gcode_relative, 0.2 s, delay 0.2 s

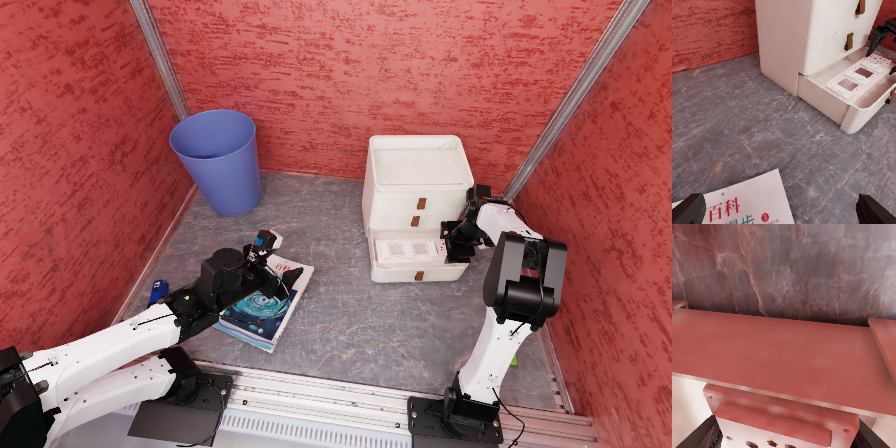R 431 -327 66, 21 13 -97, -96 -13 -23, 70. L 266 113 184, 75 -54 -38, -57 -82 5, 87. Camera -114 -32 821, 62 4 -78, 10 -99 2

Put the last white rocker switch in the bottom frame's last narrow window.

T1 G91 G1 X2.0 Y0.1 Z-4.7 A-0.2 B-0.5 C0.1 S53.7
T2 G91 G1 X0.0 Y0.0 Z0.0 A0.0 B0.0 C0.0 S87.8
